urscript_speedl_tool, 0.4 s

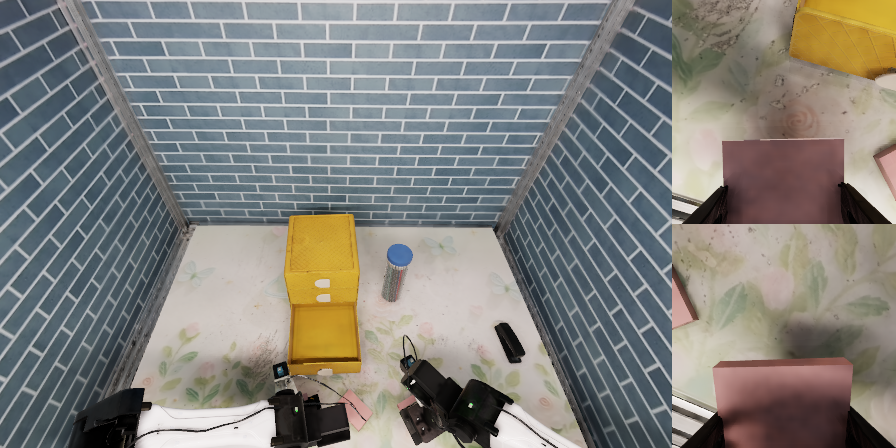R 191 810 186, -10 97 22, 90 -1 45, 74. L -93 817 183, -10 92 37, 95 -3 31, 75. Camera 888, 0 73 68, 100 0 0

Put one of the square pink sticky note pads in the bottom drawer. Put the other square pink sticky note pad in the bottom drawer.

speedl(in_tool([-0.001, 0.000, 0.001, 0.02, 0.02, 0.00]), a=5) # right
rq_move(82) # right
speedl(in_tool([-0.001, 0.000, 0.002, 0.00, 0.00, -0.01]), a=5) # left
rq_move(81) # left
